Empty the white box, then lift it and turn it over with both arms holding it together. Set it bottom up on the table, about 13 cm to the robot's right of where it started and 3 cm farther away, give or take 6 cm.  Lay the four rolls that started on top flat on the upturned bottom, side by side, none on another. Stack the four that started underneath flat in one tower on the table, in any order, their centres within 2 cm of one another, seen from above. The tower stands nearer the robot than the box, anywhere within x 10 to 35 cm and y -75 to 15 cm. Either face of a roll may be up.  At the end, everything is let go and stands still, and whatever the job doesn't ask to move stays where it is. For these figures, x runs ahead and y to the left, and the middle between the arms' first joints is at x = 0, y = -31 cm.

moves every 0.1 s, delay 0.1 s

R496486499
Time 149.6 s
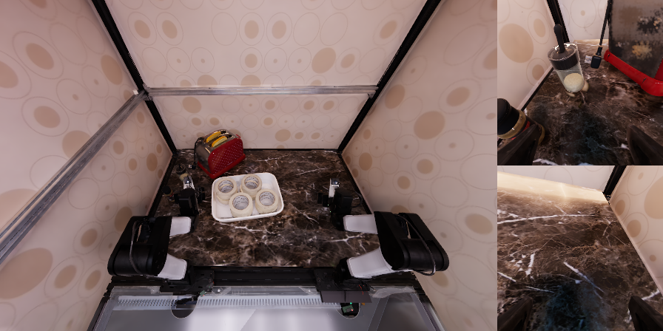C550 R608683358532548582594472480090 L426676360464538585593520530091

R493472498499499500500
R469465494497496501490
R447465493494493502490
R432479486489491503485
R432491479485493503490
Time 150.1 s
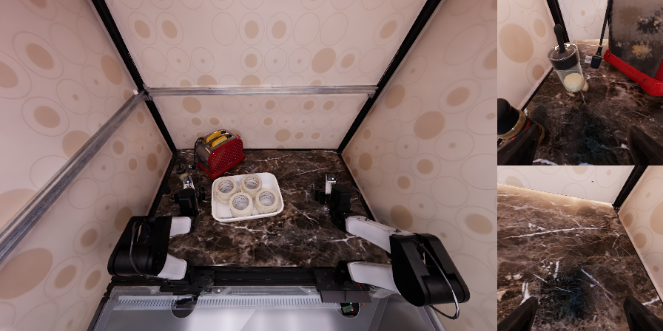C550 R595672357523549584596473490079 L426676360464538585593520530091

R437495476483496502487
R439492476484497501491
R439489477486498501488
R440492478486498501492
R440498477485498501491
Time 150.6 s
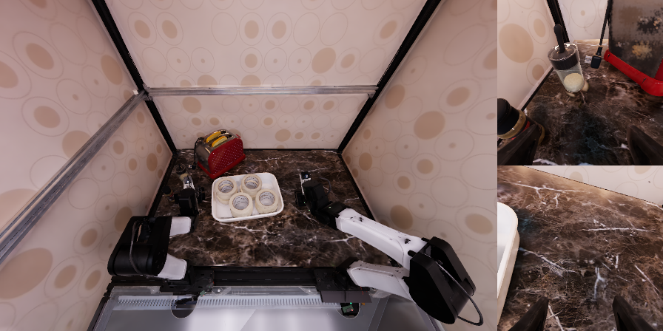C550 R562666350506563577597477512058 L426676360464538585593520530091

R440499478486497500494
R439499479487497501494
R437499480488496501500
R436500481488496501500
R433502480488494502500
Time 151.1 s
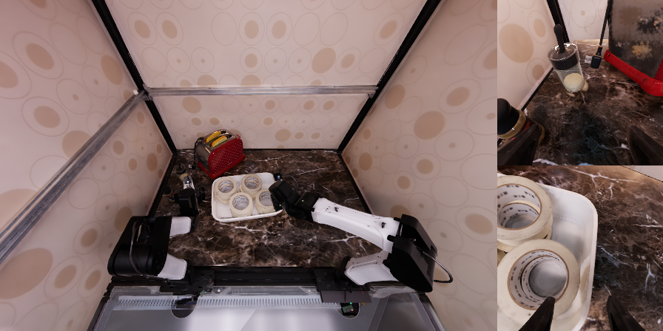C550 R533666342496575566594481528048 L426676360464538585593520530091

R431504479487493503500
R431507478487493503500
R430508479486492502500
R429509478486492502500
R429510478486491502500
